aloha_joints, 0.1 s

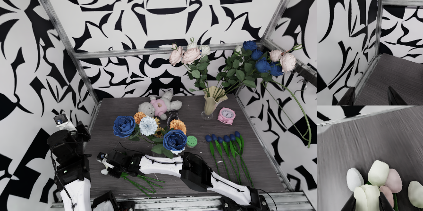R joints 75 150 127 -19 1 1, 192 344 54, 23 69 -68, 95 -31 1, 24. L joints 27 43 45 -13 0 0, 278 437 326, 88 41 -23, 43 -90 0, 41. Camera -75 68 824, 67 0 -74, -4 -100 -3
[0.463, 0.747, 0.781, -0.225, 0.000, 0.003, 0.43, 1.302, 2.624, 2.211, -0.330, 0.023, 0.013, 0.26]

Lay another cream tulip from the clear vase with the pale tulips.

[0.463, 0.747, 0.781, -0.225, 0.000, 0.003, 0.43, 1.303, 2.699, 2.265, -0.345, 0.024, 0.014, 0.24]
